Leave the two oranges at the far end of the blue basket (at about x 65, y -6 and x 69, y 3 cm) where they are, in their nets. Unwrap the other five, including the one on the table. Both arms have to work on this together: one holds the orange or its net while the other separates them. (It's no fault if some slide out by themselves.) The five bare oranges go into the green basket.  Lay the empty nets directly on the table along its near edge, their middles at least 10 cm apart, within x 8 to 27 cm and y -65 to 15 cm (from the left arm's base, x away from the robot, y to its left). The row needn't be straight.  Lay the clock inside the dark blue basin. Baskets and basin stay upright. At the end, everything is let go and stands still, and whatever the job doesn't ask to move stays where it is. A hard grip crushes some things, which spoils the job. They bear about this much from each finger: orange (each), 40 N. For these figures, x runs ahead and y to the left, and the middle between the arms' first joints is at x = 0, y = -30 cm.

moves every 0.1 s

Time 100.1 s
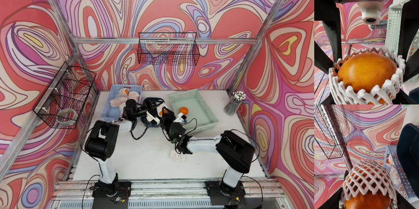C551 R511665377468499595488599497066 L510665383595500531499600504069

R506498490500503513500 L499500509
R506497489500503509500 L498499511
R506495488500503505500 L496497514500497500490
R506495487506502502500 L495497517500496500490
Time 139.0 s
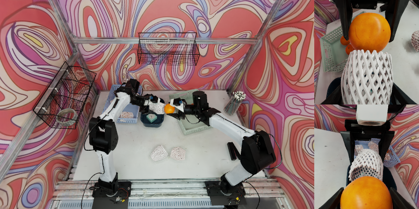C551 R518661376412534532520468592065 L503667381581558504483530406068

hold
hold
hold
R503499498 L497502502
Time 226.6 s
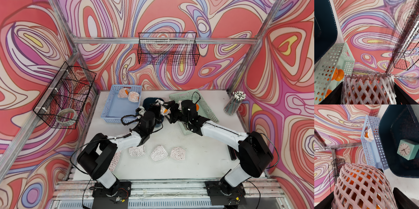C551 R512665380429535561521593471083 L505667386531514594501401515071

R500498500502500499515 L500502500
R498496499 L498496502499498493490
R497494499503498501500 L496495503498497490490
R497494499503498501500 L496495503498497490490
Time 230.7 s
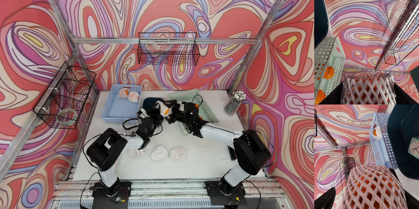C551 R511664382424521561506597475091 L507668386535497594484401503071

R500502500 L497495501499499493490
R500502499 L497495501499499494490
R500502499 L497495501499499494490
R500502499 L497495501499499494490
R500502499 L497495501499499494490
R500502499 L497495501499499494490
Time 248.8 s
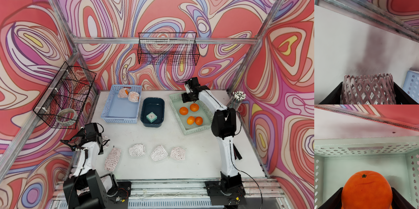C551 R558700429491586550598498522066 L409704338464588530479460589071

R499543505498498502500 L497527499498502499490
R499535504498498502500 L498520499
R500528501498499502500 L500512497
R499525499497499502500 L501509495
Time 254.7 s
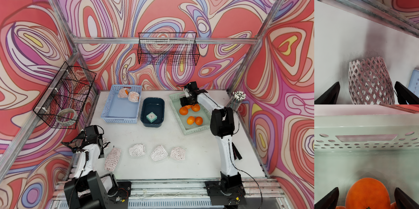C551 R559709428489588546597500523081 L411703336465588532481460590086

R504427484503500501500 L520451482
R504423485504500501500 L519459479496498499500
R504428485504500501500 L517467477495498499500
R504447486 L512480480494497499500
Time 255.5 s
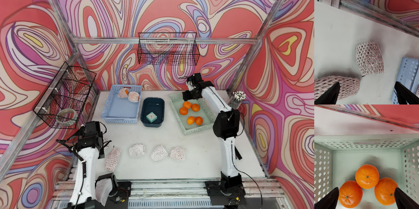C551 R560689424489588546597500523081 L418687329465589530481462591086

R502479496503500501500 L500496500
R502478497504500501500 L499495501
R501478498504500501500 L499495502
R501478497504500501500 L499495503
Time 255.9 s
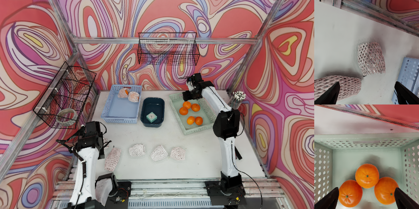C551 R560689423489588546597500523081 L418688329466589529480463591086

R501478497504500501500 L499495503
R501478497504500501500 L499495503
R501478497504500501500 L499495503
R501478497504500501500 L499495503
R501481498504500501500 L499496502
R501488498 L499498501
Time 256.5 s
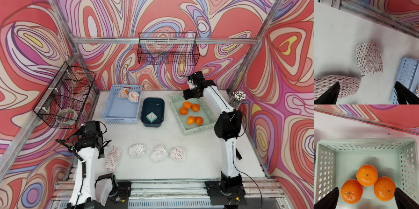C551 R560683423488586549597500523081 L418686330465589530480462590086

hold
R501507499
R500508500
R500507500
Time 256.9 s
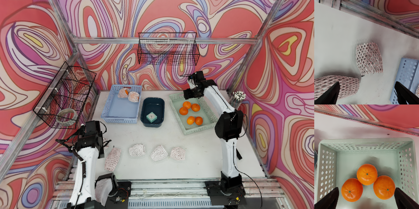C551 R560682423488586549597500523081 L418686330465589530480462590086

R500505501
R500505501
R500505501
R500504501
R500504502
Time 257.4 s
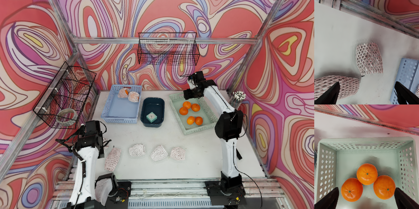C551 R560683422488586549597500523081 L418686330464589529480462590086

R500503502
R500502502
R500502502
R500502502
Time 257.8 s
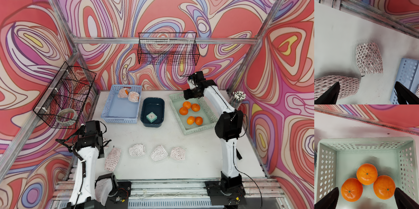C551 R560683422488586549597500523081 L418686330464589529480462590086

R499502502
R499503502
R499502502
R500502502
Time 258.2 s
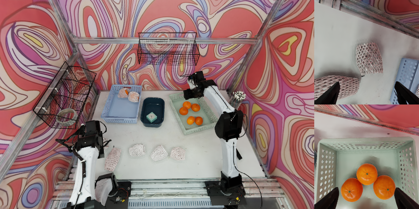C551 R560683422488586549597500523081 L418686330464589529480462590086

R500503502
R500502502
R499502502
R499503501
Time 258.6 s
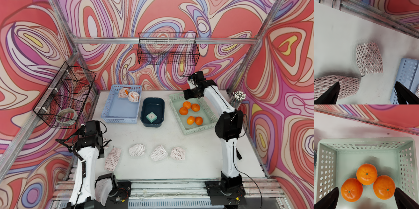C551 R560683423488586549597500523081 L418686330464589529480462590086

R499502501
done
